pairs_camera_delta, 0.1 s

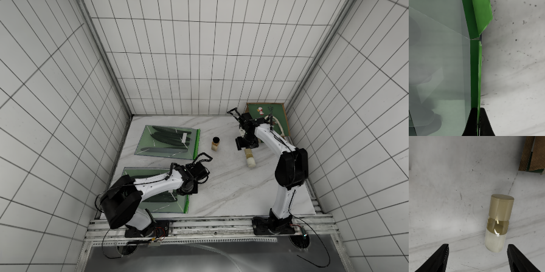R 231 68 959, 1 49 87, 99 -15 7, 67. L -83 285 873, -1 50 87, 100 0 2, 2. Camera 909, 3 -61 -79

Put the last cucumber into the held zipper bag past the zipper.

R: position x=+36 y=+5 z=+5 rotation rx=-9.8 ry=+8.3 rz=+0.9 grip=+1 | L: position x=-6 y=+4 z=+4 rotation rx=+0.4 ry=-0.3 rz=+2.0 grip=-2
